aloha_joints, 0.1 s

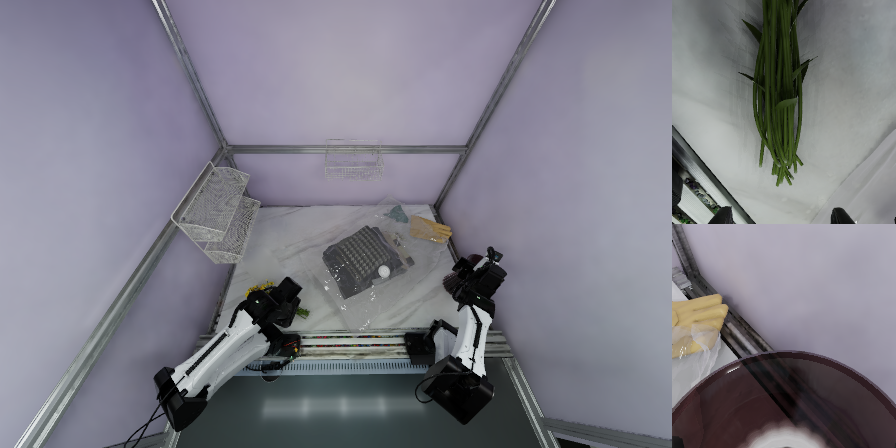R joints -39 40 28 -13 1 1, 227 -482 197, 70 -57 -44, -63 -77 0, 93. L joints -39 39 36 -72 -4 -108, 104 231 104, 24 -12 -96, 90 -34 27, 45. Camera -122 71 901, 63 -1 -78, -1 -100 0
[-0.673, 0.676, 0.628, -1.261, -0.066, -1.878, 0.48, -0.677, 0.704, 0.490, -0.234, 0.014, 0.013, 0.99]

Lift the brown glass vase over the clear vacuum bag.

[-0.673, 0.676, 0.628, -1.261, -0.066, -1.879, 0.49, -0.668, 0.698, 0.492, -0.217, 0.016, 0.011, 1.00]
